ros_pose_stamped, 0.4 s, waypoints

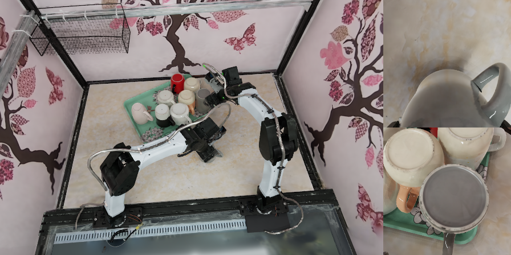R 481 -142 150, 49 41 -77, 62 -78 -1, 92. L 239 -91 99, 20 -33 -92, -86 -51 -1, 73. Camera -130 -11 956, 49 -2 -87, -7 -100 -2
right_pose: {position: {x: 0.4814, y: -0.1422, z: 0.1500}, orientation: {x: -0.889, y: -0.309, z: -0.318, w: 0.118}}
right_gripper: {position: 0.0925}
left_pose: {position: {x: 0.2389, y: -0.0912, z: 0.0992}, orientation: {x: 0.851, y: -0.488, z: 0.170, w: 0.094}}
left_gripper: {position: 0.0734}

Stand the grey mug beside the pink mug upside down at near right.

right_pose: {position: {x: 0.4811, y: -0.1421, z: 0.1501}, orientation: {x: -0.888, y: -0.309, z: -0.319, w: 0.118}}
right_gripper: {position: 0.0932}
left_pose: {position: {x: 0.2345, y: -0.0965, z: 0.0785}, orientation: {x: 0.849, y: -0.493, z: 0.163, w: 0.095}}
left_gripper: {position: 0.0327}
